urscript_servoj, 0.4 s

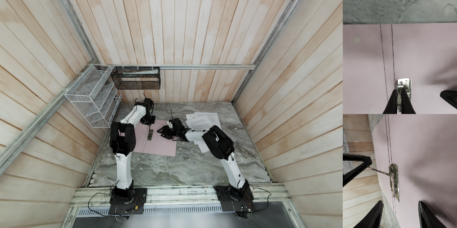R joints 41 133 81 19 -30 70, 390 139 33, 23 85 -47, -10 -46 -88, 51. L joints -10 126 107 -62 0 -2, 455 220 62, 15 -2 -99, -14 -99 0, 7. Camera -50 62 802, 63 -1 -77, -2 -100 0
servoj([0.7140, 2.3247, 1.4194, 0.3242, -0.5209, 1.2261]) # right
rq_move(114) # right
servoj([-0.1768, 2.1988, 1.8601, -1.0836, -0.0022, -0.0341]) # left
rq_move(235) # left

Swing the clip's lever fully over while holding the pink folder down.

servoj([0.7175, 2.3307, 1.4067, 0.3121, -0.5275, 1.2271]) # right
rq_move(113) # right
servoj([-0.1655, 2.2965, 1.9513, -1.1594, 0.0024, -0.0400]) # left
rq_move(242) # left
